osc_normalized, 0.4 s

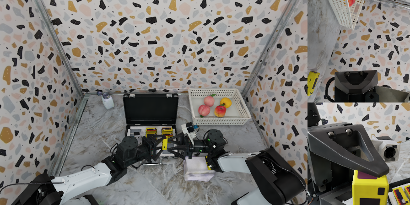R 237 -24 200, 4 100 1, 94 -3 -34, 59. L 250 11 198, 54 -81 -23, 35 -3 94, 60. Camera -126 47 873, 67 0 -74, 1 -100 0

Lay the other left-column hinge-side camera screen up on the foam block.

[0.004, 0.049, 0.004, -0.001, -0.007, -0.009, -0.27, -0.002, 0.000, -0.006, 0.007, 0.004, -0.002, -0.01]
